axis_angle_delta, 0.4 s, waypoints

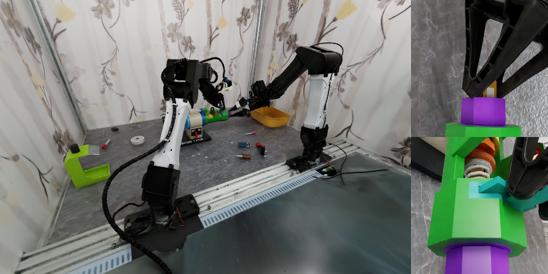R 393 -167 107, 43 80 -42, 69 1 72, 27. L 398 -105 148, 4 -65 -76, -100 -2 -3, 28. Camera -328 326 430, 80 -37 -48, -42 -91 0

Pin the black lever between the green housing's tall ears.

right position: -2.8 -2.7 0.8; rotation: 0.01 0.58 -0.81 8.8; gripper: 2.8
left position: 2.5 5.4 4.0; rotation: -0.99 -0.14 -0.04 0.6; gripper: 2.8
